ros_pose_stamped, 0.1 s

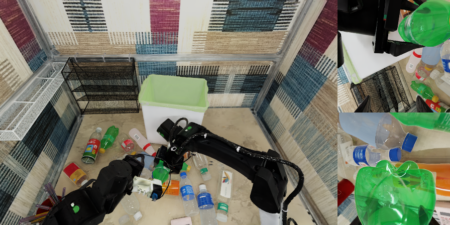R 271 61 145, -5 43 -90, -32 -86 -39, 61. L 235 143 257, 81 -33 -49, -37 37 -85, 54. Camera -64 62 804, 70 -5 -71, -5 -100 1
right_pose: {position: {x: 0.2707, y: 0.0615, z: 0.1451}, orientation: {x: -0.963, y: 0.152, z: 0.062, w: 0.212}}
right_gripper: {position: 0.0609}
left_pose: {position: {x: 0.2348, y: 0.1429, z: 0.2567}, orientation: {x: -0.409, y: 0.761, z: -0.387, w: 0.322}}
left_gripper: {position: 0.0540}

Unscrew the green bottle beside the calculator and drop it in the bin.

right_pose: {position: {x: 0.2863, y: 0.0598, z: 0.1699}, orientation: {x: -0.936, y: 0.240, z: 0.088, w: 0.244}}
right_gripper: {position: 0.0200}
left_pose: {position: {x: 0.2202, y: 0.1322, z: 0.2539}, orientation: {x: -0.311, y: 0.811, z: -0.356, w: 0.345}}
left_gripper: {position: 0.0538}
